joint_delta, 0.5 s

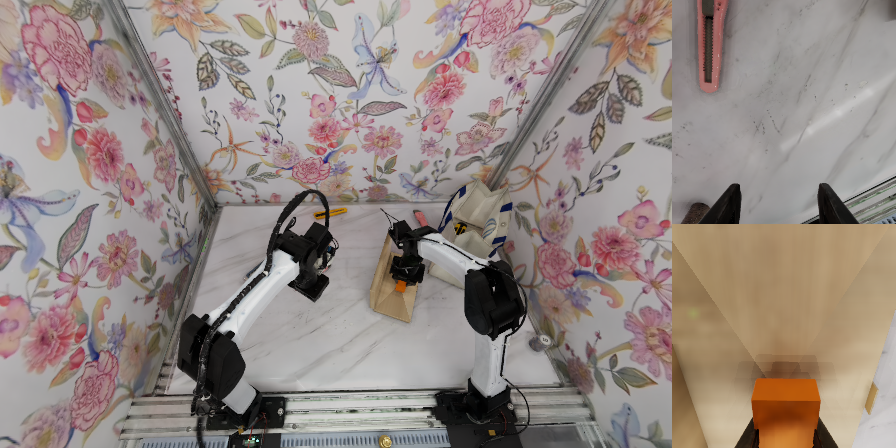R joints 21 118 90 -62 -1 42, 358 -160 44, 0 0 -100, -36 -93 0, 30. L joints -32 94 88 -77 0 3, 268 137 169, 9 -7 -99, -57 -82 1, 49. Camera -89 79 899, 63 -2 -77, -2 -100 1

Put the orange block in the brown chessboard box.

R500514470538500502487 L500500500500500500499
